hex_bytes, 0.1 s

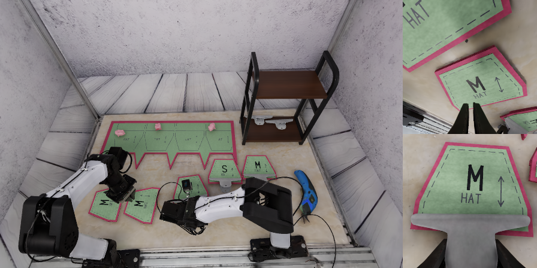R -65 866 310, -7 84 55, 98 -4 18, 49. L -307 826 326, 16 98 -10, 52 0 85, 4. Camera 892, -2 79 62, 100 3 0

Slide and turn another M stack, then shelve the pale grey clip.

7DD8237E988780673F998800800800800800800F5C
